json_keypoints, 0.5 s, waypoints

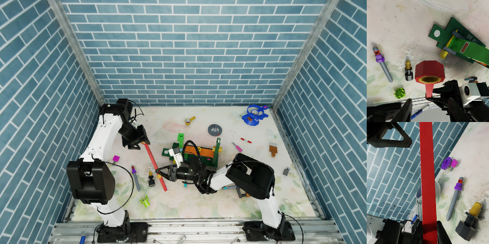R 230 165 124, 16 98 -10, 52 -16 -84, 17. L 314 231 208, 3 -37 -93, 30 -89 36, 47. Camera -126 62 903, 64 -1 -77, -1 -100 1
{"right": {"points": [210.7, 46.7, 135.2, 220.0, 167.7, 139.4, 239.3, 161.6, 108.0]}, "left": {"points": [309.5, 275.0, 319.7, 323.5, 201.2, 220.2, 303.6, 260.8, 196.0]}}

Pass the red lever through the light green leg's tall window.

{"right": {"points": [210.7, 46.7, 135.1, 224.4, 166.3, 131.9, 234.8, 163.0, 115.1]}, "left": {"points": [306.8, 261.5, 292.5, 323.8, 190.2, 191.6, 304.3, 250.8, 168.3]}}
